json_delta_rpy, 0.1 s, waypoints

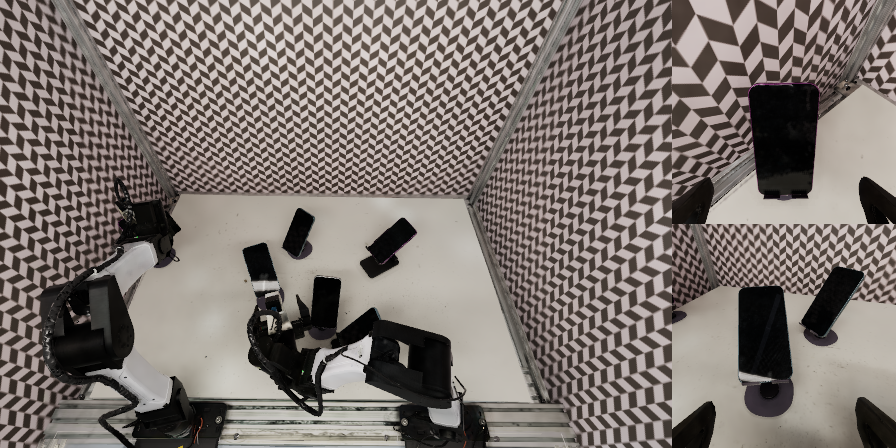R 235 95 129, 94 26 -23, 27 -96 1, 98. L 433 491 167, 54 65 -53, 77 -64 -1, 98. Camera -96 -47 869, 63 0 -78, 1 -100 1

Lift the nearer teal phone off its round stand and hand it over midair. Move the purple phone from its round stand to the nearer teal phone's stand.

{"right": {"position": {"x": 4.3, "y": 19.9, "z": -19.4}, "rotation": {"roll": 0.9, "pitch": -1.1, "yaw": 3.5}}, "left": {"rotation": {"roll": -0.2, "pitch": -0.2, "yaw": -0.1}}}
